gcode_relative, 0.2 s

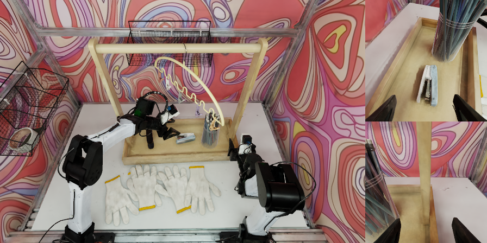R 386 -316 118, 100 4 -9, 4 -100 0, 69. L 456 -26 134, 26 -78 -57, -94 -33 2, 76. Camera -133 -62 884, 64 0 -77, -1 -100 0

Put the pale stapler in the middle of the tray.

T1 G91 G1 X0.0 Y0.0 Z0.0 A0.0 B0.0 C0.0 S70.3
T2 G91 G1 X-0.3 Y0.0 Z0.4 A0.0 B0.0 C0.0 S77.2
